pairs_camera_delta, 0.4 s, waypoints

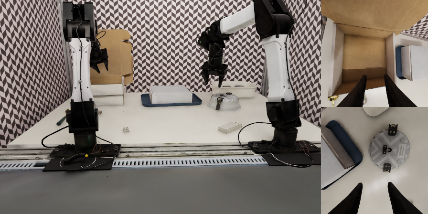R 241 -108 1049, 6 81 59, 87 24 -42, 53. L -283 -185 1127, 14 63 76, 96 -28 5, 36. Camera 340, 0 -95 -30

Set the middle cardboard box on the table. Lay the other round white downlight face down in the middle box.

R: position x=+28 y=+21 z=-11 rotation rx=-0.2 ry=+8.0 rz=-4.5 grip=+1 | L: position x=-98 y=+15 z=-7 rotation rx=+2.0 ry=-5.1 rz=+14.1 grip=-1
